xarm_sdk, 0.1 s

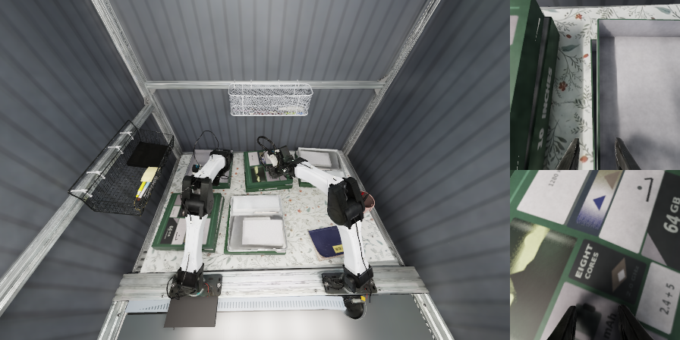R 517 -40 89, 52 26 -81, 46 -89 0, 37. L 465 332 66, 3 64 -77, 100 -4 1, 29. Camera -46 68 798, 63 0 -78, -1 -100 -1
right.set_servo_cartesian([516.6, -40.1, 88.7, 179.7, -35.6, 27.5])
right.set_gripper_position(342)
left.set_servo_cartesian([465.3, 332.5, 65.7, 179.2, -39.8, 88.5])
left.set_gripper_position(271)

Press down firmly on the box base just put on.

right.set_servo_cartesian([513.6, -42.1, 64.5, 179.4, -35.0, 27.7])
left.set_servo_cartesian([464.9, 330.6, 53.0, 180.1, -39.9, 87.9])
left.set_gripper_position(277)
